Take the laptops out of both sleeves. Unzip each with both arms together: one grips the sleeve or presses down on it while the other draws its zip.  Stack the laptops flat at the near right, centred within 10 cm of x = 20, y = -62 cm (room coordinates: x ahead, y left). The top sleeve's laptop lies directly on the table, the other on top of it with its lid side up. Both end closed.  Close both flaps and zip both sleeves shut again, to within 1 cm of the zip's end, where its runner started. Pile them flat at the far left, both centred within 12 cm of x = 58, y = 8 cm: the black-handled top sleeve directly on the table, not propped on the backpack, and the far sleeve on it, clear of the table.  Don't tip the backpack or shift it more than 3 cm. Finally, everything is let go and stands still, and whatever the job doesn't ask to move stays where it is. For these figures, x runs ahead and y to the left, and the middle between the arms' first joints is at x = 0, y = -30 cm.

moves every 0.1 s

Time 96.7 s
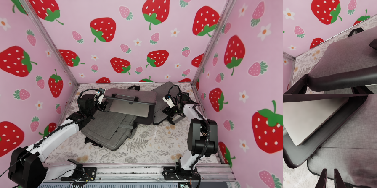C551 R536698365442573536575531559015 L429662374508541591588540474071

R501497502497518500500 L506476518504503501500
R501495502497519500500 L506474521505503501500
R501495503497522500500 L506473524505503501500
R501496501498518500500 L505478521504503501500
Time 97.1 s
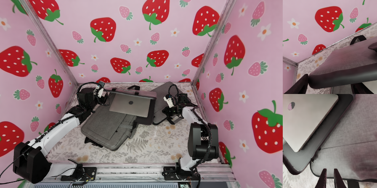C551 R535698364447574541583535543015 L430654382509537593588540475071

R502495502497520500500 L505477525505502501500
R503495504497522500500 L505477527506502501500
R503496503498518500500 L505480524505502501500
R503496502498520500500 L504480527506502501500
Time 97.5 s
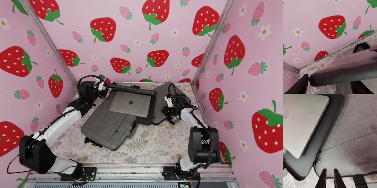C551 R535696364453576545589539526015 L430648390510533594588541477071

R504495502497523501500 L505479531506502501500
R503496502498519500500 L504482527506502501500
R503494502498520500500 L505482530506502501500
R504494503498522500500 L505482533507502501500
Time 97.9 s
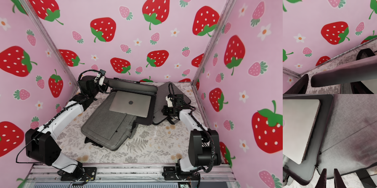C551 R534696364460579547591541507015 L431643398510529595588542478071

R504494503499519500500 L505483529507502501500
R505495502501513499500 L504486529507502501500
R506497502502509498500 L504488528506502501500
R505498502503505498500 L505485530507502500500
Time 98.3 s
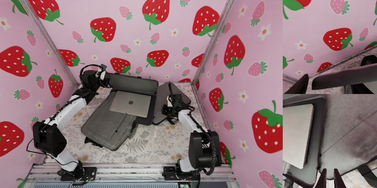C551 R535695364465580549591542495015 L432640408510526596588542479071

R504497502503503498500 L504489522506501500500
R503497502504502498500 L504492518506501501500
R502497502504502498500 L503493517505501501500
R501498502503501499500 L503493518505501501500
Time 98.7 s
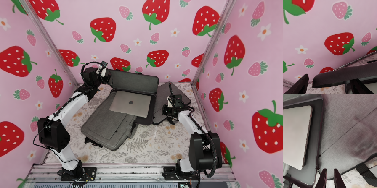C551 R535695364468579551591541494015 L432639413511523597589542481071

R501498503 L503494517505501501500
R501499502 L502496514504501501500
L503496513504501501500
L502496513504501501500
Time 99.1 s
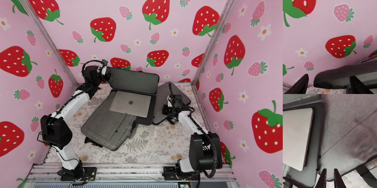C551 R535694364468579553591541495015 L433638416511521597589542481071

L503497514504501501500
L502497512504501502500
L502498509503501502500
L502499505503502502500
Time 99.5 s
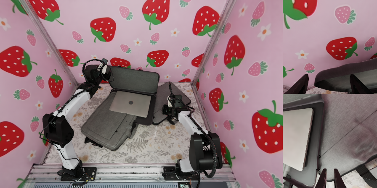C551 R535694364468579553591541495015 L433637419511519598589542482071

L502499505502502502500
L502500504
L503500504
L503500504
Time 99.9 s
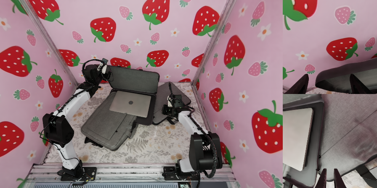C551 R535694364468579553591541495015 L433637419511518598588543482071

L503501503
L502501501
hold
hold
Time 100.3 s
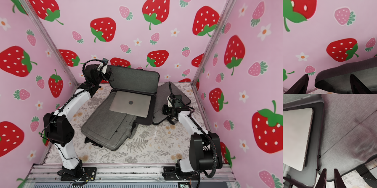C551 R535694364468579553591541495015 L433637420512517598588544482071

hold
L495503486500500499489
L490505472500500499489
L484506459500499500494
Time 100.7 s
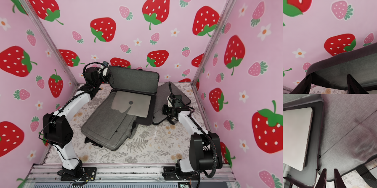C551 R535694364468579553591541495015 L432643417512521597587544479060

L486489465
L490480463500498498500
L494486460495497497500
L495499465492497498500
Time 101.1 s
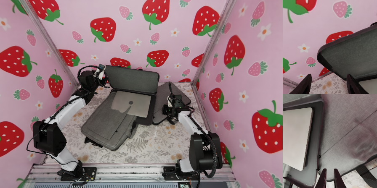C551 R535694364468579553591541495015 L429639407512521597588543480060

L497513463484496498500
L498523461477494498500
L500533456471493498500
L500531452470492498500
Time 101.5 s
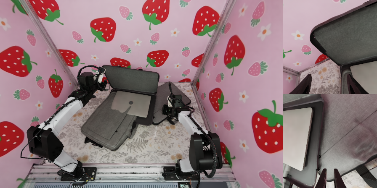C551 R535694364468579553591541495015 L429646399509539592589538475060

L497528451471492498500
L496529450471491498500
L495532451471491498500
L496535451470491498500
